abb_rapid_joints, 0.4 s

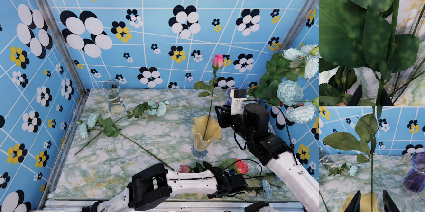R joints 22 63 60 -16 3 12, 356 -181 319, 90 28 -34, 23 -96 -18, 33. L joints -79 132 106 -56 -26 -11, 160 -147 39, 44 -4 -90, -83 -40 -39, 25. Camera -114 67 888, 64 0 -77, 1 -100 0
T_ROB_R: MoveAbsJ [21.8,62.9,59.9,-16.4,3.4,12.1], vmax, fine, tool0;
T_ROB_R: g_MoveTo 33.3;
T_ROB_L: MoveAbsJ [-79.1,131.8,106.0,-55.9,-25.6,-10.7], vmax, fine, tool0;
T_ROB_L: g_MoveTo 25.3;

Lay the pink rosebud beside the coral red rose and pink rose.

T_ROB_R: MoveAbsJ [21.5,64.6,60.2,-15.2,2.9,12.3], vmax, fine, tool0;
T_ROB_R: g_MoveTo 33.7;
T_ROB_L: MoveAbsJ [-79.7,130.7,107.3,-58.3,-25.6,-11.5], vmax, fine, tool0;
T_ROB_L: g_MoveTo 25.9;
